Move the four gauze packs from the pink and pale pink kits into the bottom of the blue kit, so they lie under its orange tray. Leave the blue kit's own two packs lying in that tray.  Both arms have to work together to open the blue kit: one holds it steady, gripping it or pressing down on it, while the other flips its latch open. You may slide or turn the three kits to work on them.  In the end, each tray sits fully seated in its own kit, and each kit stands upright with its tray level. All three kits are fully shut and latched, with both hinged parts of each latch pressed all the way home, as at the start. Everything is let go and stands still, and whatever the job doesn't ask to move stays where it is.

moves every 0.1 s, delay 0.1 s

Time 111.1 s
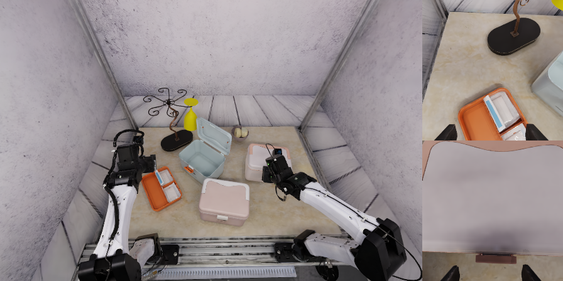C550 R572681363507577564600499490057 L430662363492565575599499511059

R503502490469500503500
R502499497475501503500
R502497501480501503500
R502501497486501501500
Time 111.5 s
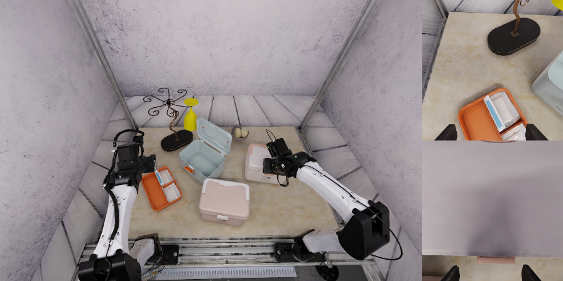C550 R572678366504589545599501488057 L430662363492565575599499511059

R502503493490500500500
R502506490493499499500
R502505492495499499500
R502503495496500499500
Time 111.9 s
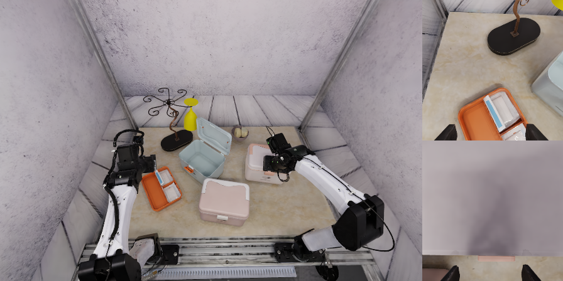C550 R572679366504591541599501488057 L430662363492565575599499511059

R503503495496500499500
R502503496497500499500
R502501499
R501500500
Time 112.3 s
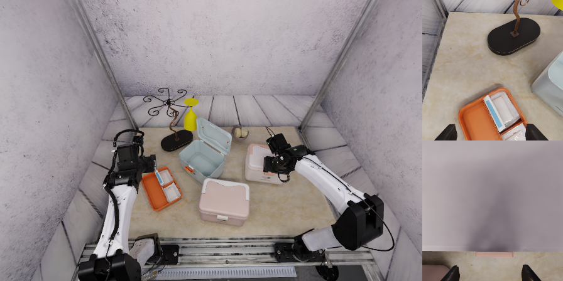C550 R573679364505593538599500488057 L430662363492565575599499511059

hold
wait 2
R500497506505501499500
R501495510510502499500
R501495507518503498500
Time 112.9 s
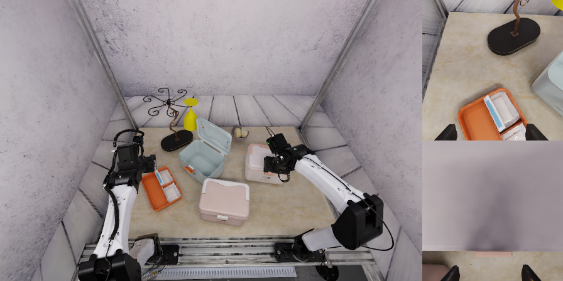C550 R573679365505592539599500488057 L430662363492565575599499511059

R502496502525504497500
R502495493529504496500
R501491494532505497500
R502492495532506497500
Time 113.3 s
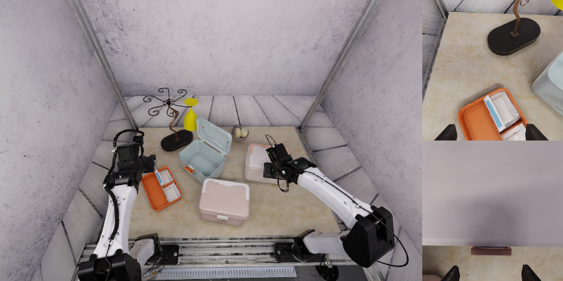C550 R573682360507583556599499489057 L430662363492565575599499511059

R503493495532506497500
R503494495531506498500
R503492496529506499500
R502490498526506500500
